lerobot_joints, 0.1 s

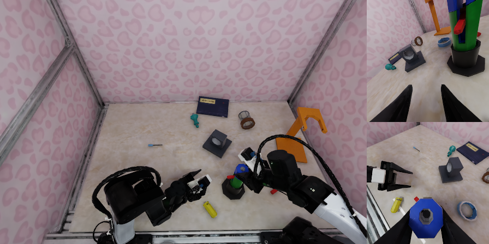R joints 33 46 37 -33 -10 -9, 212 -137 174, 52 54 -66, 72 -70 0, 44. L joints -56 105 15 75 -8 24, 235 3 75, 66 -71 -26, -74 -54 -41, 55. Camera -108 85 871, 63 -1 -78, -1 -100 0
{"right_j1.pos": 32.6, "right_j2.pos": 46.3, "right_j3.pos": 36.8, "right_j4.pos": -32.5, "right_j5.pos": -10.0, "right_j6.pos": -9.1, "right_grip.pos": 47, "left_j1.pos": -55.9, "left_j2.pos": 104.5, "left_j3.pos": 14.8, "left_j4.pos": 75.3, "left_j5.pos": -8.2, "left_j6.pos": 23.7, "left_grip.pos": 59}

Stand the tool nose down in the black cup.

{"right_j1.pos": 32.1, "right_j2.pos": 45.5, "right_j3.pos": 34.9, "right_j4.pos": -31.0, "right_j5.pos": -10.5, "right_j6.pos": -9.2, "right_grip.pos": 0, "left_j1.pos": -55.9, "left_j2.pos": 104.5, "left_j3.pos": 14.9, "left_j4.pos": 75.3, "left_j5.pos": -8.2, "left_j6.pos": 23.7, "left_grip.pos": 59}
